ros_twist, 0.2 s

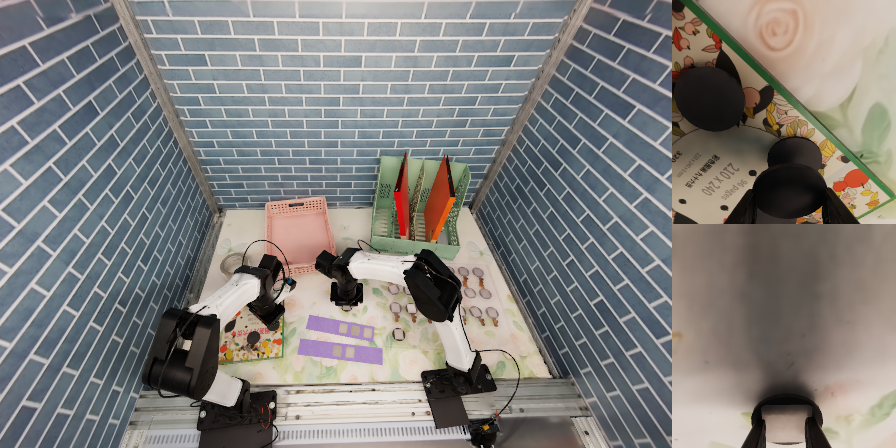R 260 -22 22, -3 -4 -100, -17 -98 4, 24. L 227 225 56, 0 0 -100, -70 -71 0, 39. Camera -139 68 891, 66 -8 -75, -11 -99 1

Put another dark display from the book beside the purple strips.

right_twist: {linear: {x: 0.001, y: 0.000, z: 0.007}, angular: {x: 0.02, y: -0.03, z: 0.00}}
right_gripper: {position: 0.018}
left_twist: {linear: {x: 0.001, y: 0.002, z: 0.007}, angular: {x: 0.00, y: 0.00, z: 0.00}}
left_gripper: {position: 0.035}
